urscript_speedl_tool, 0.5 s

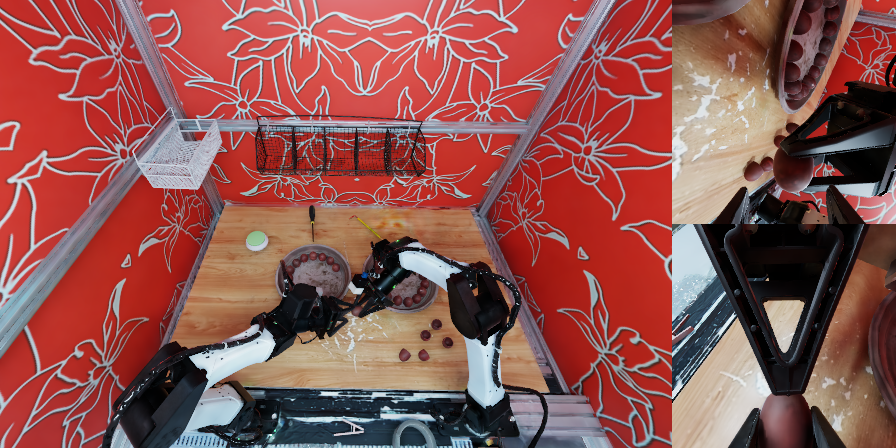R 73 762 340, -68 54 -50, -46 22 86, 29. L 36 750 324, 81 48 33, 33 -85 40, 51. Camera 861, 0 75 66, 100 -1 0

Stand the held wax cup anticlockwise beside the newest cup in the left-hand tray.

speedl(in_tool([0.000, 0.000, 0.000, 0.00, 0.00, 0.00]), a=5) # right
rq_move(194) # right
speedl(in_tool([-0.001, -0.001, 0.029, 0.06, -0.02, 0.00]), a=5) # left
rq_move(145) # left
